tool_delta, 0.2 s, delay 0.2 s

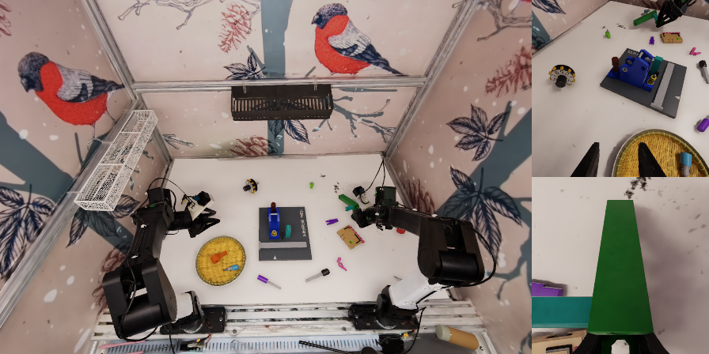R 365 845 485, -20 85 49, 93 0 37, 25. L -187 698 399, 76 52 39, 46 0 -89, 33. Camera 883, -1 77 64, 100 1 0

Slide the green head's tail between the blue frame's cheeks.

R505500493500501500475 L500500500500500500501
